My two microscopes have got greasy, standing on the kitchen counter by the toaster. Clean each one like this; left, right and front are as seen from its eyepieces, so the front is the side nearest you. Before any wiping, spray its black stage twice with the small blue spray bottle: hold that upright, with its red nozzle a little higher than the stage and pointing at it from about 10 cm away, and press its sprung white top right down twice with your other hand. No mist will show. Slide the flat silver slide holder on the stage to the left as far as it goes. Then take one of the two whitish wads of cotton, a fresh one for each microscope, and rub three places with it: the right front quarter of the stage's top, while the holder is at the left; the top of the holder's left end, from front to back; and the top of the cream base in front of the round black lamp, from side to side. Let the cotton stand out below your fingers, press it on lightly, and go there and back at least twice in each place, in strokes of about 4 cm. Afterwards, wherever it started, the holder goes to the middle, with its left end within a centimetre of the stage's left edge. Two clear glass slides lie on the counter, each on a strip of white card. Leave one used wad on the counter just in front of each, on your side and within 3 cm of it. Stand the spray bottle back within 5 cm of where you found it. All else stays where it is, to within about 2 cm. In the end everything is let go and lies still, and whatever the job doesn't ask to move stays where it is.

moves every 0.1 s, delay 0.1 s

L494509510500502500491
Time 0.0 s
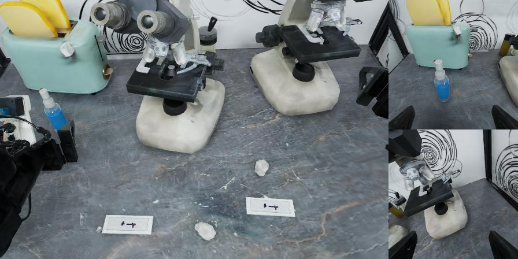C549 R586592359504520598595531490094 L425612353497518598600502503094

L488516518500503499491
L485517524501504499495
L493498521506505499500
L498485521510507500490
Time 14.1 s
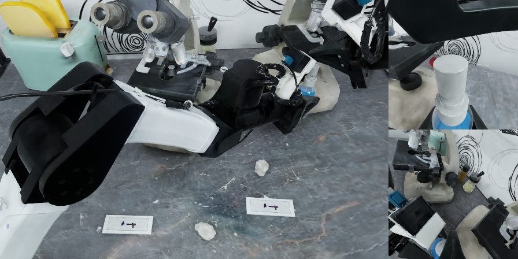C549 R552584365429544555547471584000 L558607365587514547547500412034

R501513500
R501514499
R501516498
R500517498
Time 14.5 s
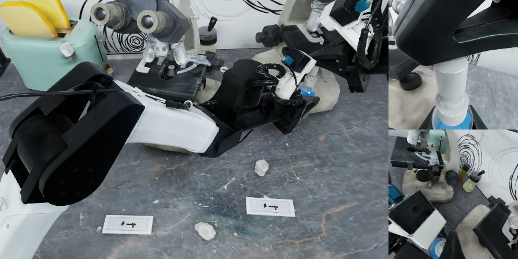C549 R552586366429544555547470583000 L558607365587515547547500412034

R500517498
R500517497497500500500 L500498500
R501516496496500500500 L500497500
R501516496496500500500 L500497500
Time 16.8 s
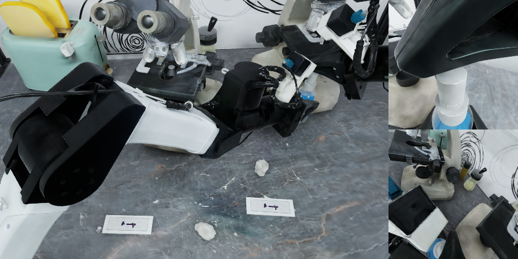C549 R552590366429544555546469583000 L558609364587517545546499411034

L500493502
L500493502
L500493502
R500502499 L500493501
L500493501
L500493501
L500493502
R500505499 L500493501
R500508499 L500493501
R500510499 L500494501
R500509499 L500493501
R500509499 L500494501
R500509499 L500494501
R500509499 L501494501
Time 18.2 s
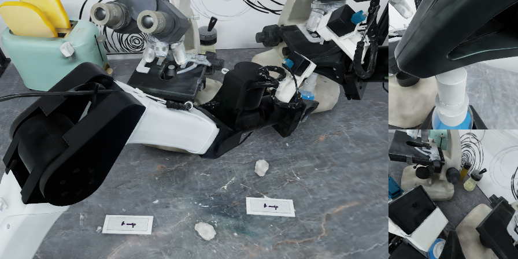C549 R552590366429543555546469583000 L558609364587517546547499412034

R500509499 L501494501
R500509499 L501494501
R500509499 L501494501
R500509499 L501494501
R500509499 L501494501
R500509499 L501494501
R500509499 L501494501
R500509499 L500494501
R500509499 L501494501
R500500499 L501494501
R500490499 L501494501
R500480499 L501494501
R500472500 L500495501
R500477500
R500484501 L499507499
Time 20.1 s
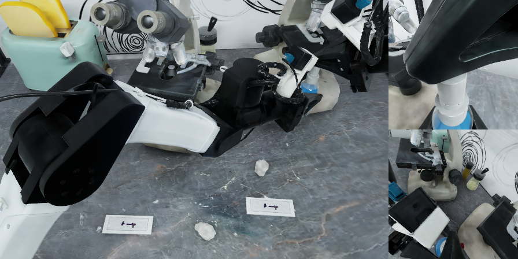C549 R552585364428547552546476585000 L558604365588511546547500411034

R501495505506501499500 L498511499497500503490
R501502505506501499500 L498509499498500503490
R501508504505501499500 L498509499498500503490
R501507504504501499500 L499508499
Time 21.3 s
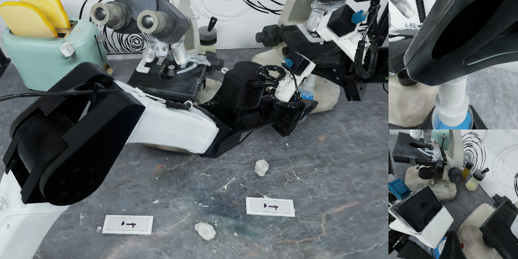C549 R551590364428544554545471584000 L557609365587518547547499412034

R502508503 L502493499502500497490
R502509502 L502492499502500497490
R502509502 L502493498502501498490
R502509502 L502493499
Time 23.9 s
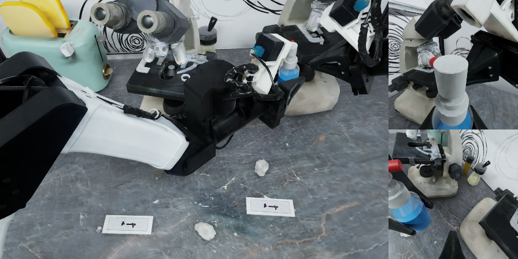C549 R553587364431550552548478585000 L542588357579495561561502421034

R498479505509497501500 L490573501485493517490
R498484502506498501500 L492574500484495517490
R498489500504498501500 L493575499484496518490
R498493499 L493576499484496518490
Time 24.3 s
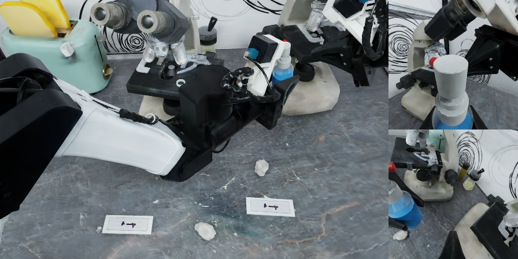C549 R553583366430546554546472584000 L540587357576493564565501424034

R488497487500498501500 L482572493484492517490
R479501476497496501500 L471562488486489515490
R473504468496496501500 L464551484488487513490
R468509464493495502500 L459526484492485508490
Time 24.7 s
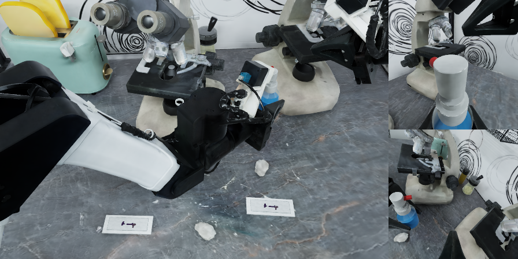C549 R550579362428543554544468584000 L534602354571507570570500428034

R469515463490496502500 L458503486497483503490
R472517466489497501500 L458495488499483501490
R472518466489497500500 L458500488498483502490
R472518466488497500500 L456507487497482504490
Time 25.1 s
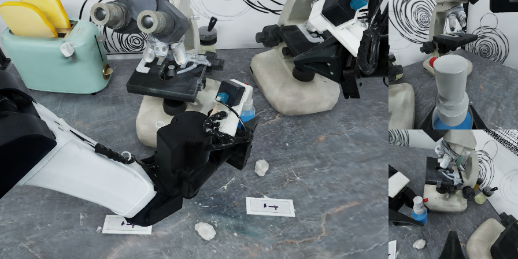C549 R539577351422542547537469588000 L523603348561509579579500439034

R473519467488498499500 L456511487496483505490
R473518472486496499500 L455512486496482505490
R472518477485494499500 L453512486496482505490
R474518482485493499500 L455512487497482505490
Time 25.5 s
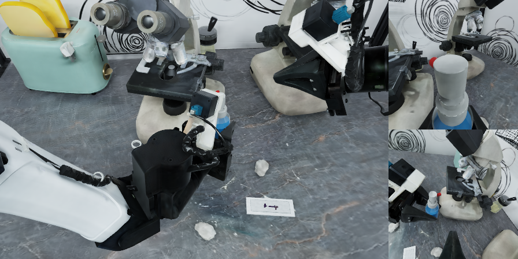C549 R528577339417542536528475593000 L509602342546509588589498454034

R471515487484490499500 L468513492497487505490
R469510491483487500500 L481514497497492506490
R466507493482483501500 L491515500496495507490
R465507491482481501500 L494516500495498508490
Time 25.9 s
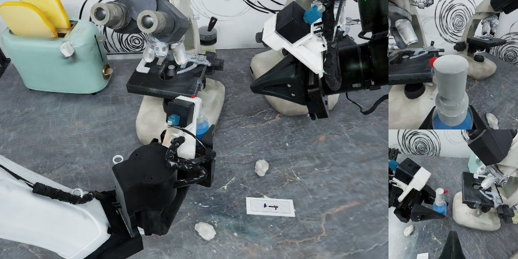C549 R518577337413545521515484598000 L502601340537507593593497463034

R465509491483482501500 L496517499495499508490
R467511490485484500500 L497517499495499508490
R471512491487487500500 L497518499495500508490
R479512492489491499500 L498517499496500508490
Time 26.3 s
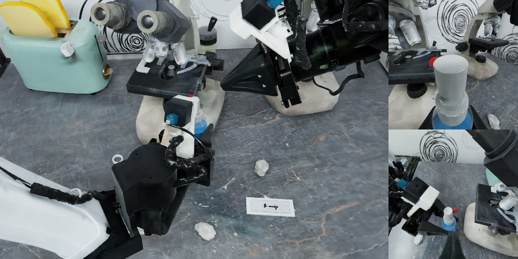C549 R508576337410544503500493600000 L501601340536508593593497464034

R483512495491495499500 L498514499497500507490
R485512496492497498500 L499511499498500505490
R485513498493498498500 L499508499498500504490
R486513501494499498500 L499505499
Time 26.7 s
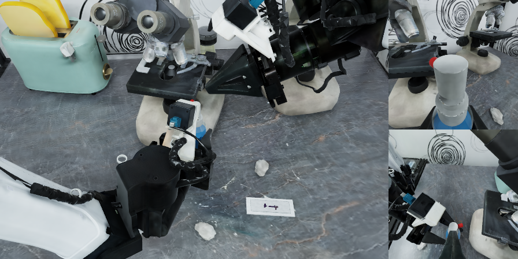C549 R503576335410543495493497600000 L501604340535512593593501464034

R488513503494500498500 L500502500
R488513504495501498500
R488512504495501497500
R489513504495501497500 L501497500
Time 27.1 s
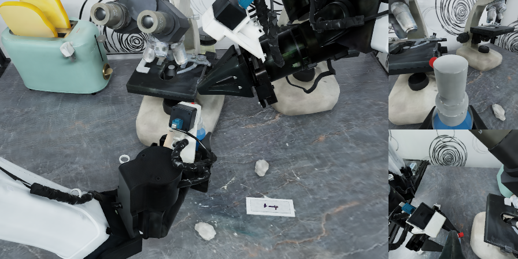C549 R500577335410542494492498600000 L501605339535514593593502464034

R492514504495501496500 L501497500
R495515504495502496500 L501497500
R496515503495502496500 L500497500
R497515503495502496500 L500498500
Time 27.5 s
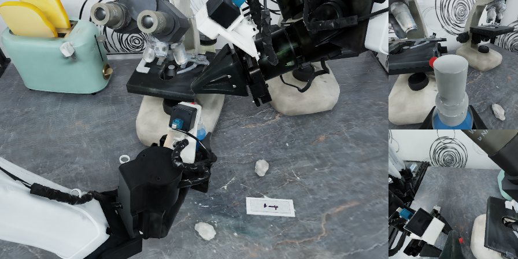C549 R499576336409542494492498600000 L501605339535514593593502464034

R497515502496502496500 L500498500
R497515502496502496500
R498514502496502496500
R499512502497501497500
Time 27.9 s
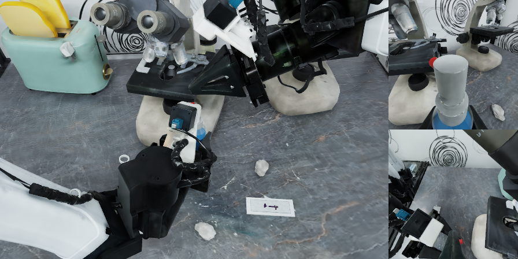C549 R498577336410543493493500600000 L501605339535514593593502464034

R501508501498501498500
R501505499
R501502498
R501502498
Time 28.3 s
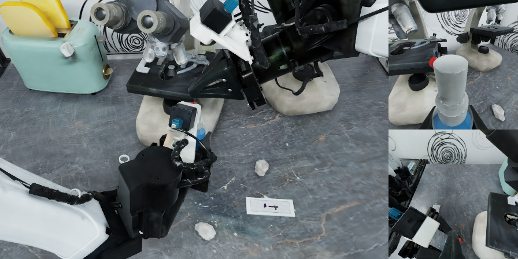C549 R498580337411545494494501600000 L501605339535514593593502464034

hold
hold
hold
hold
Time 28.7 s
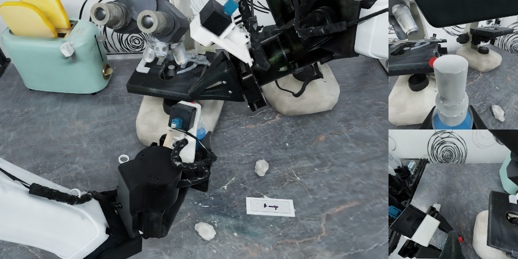C549 R498580337411545494494502600000 L501605339535514593593502464034

R500498499
R500498499
R500498499
R500498499
hold
R498506498
R497513497
R497512498
R497509501
R498508503
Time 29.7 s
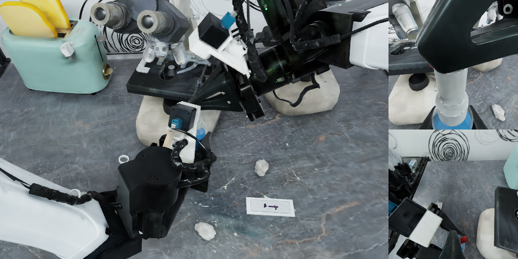C549 R497585335411545492493504600000 L500605339535514593593502464034

R499511502 L501498500
R500510502 L502497501
R500511502 L502496501
R500512501 L503496501
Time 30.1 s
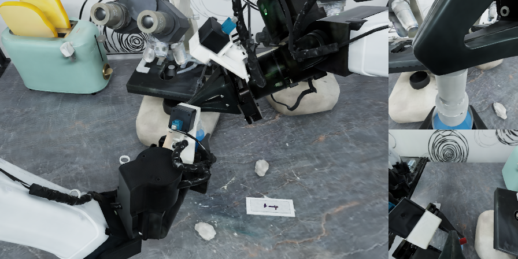C549 R497586336410543493492500600000 L500606339534515593594503465034

R501516501498501498500 L503495501
R501517501498501497500 L502495501
R501518501498502497500 L502495501
R502518501497502497500 L502495501
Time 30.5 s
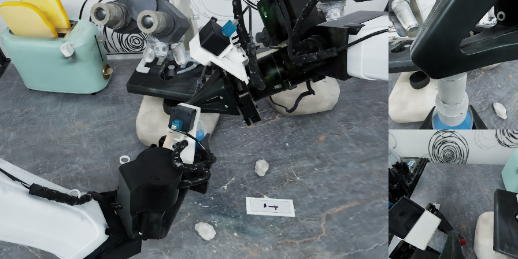C549 R497586336410542493492499600000 L500606339534515593594503465034

R502517501497502496500 L502496501
R502516500496502496500 L502495501
R503516500496502495500 L502495501
R503516500496502495500 L501495501
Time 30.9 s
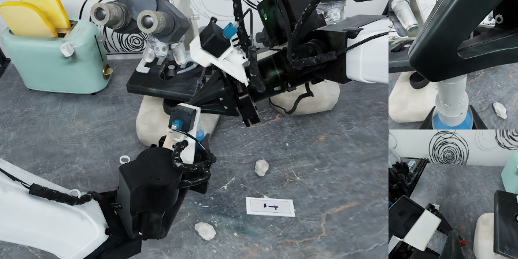C549 R496587336409541493491498600000 L500606339534515593594503465034

R503517500496502495500 L502495501
R503516500496502495500 L502495501
R502515500496502495500 L501496501
R503514500496502496500 L501496501
R502514500496502496500 L501495501
R502513500497502496500 L501495501
R502511500497502496500 L501494501502500497490
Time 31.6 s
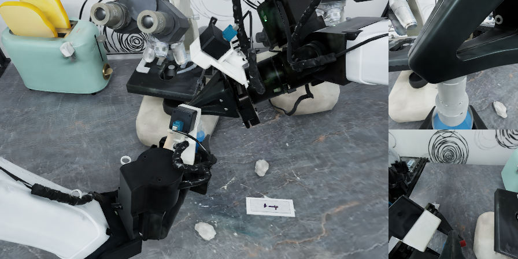C549 R497588336409541493492498600000 L500607339534516593593503465034

R502511500497502497500 L501493501502500497490
R502510500497502497500 L501493501502500497490
R501509500497501497500 L501492501502500497490
R501509500497501497500 L501492501502500497490
